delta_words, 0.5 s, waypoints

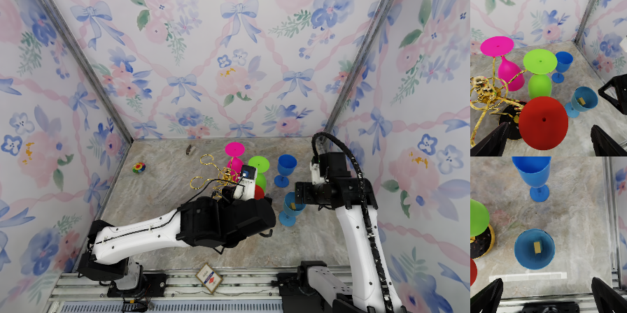R 249 608 332, 2 89 45, 100 0 -5, 92. L 42 519 289, 35 50 79, 93 -9 -35, 87. Camera 879, -1 77 64, 100 1 0

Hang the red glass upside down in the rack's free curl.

R right 0 tipaway 0 open 1 L left 9 up 32 near 20 cw 3 tipright 5 open 1
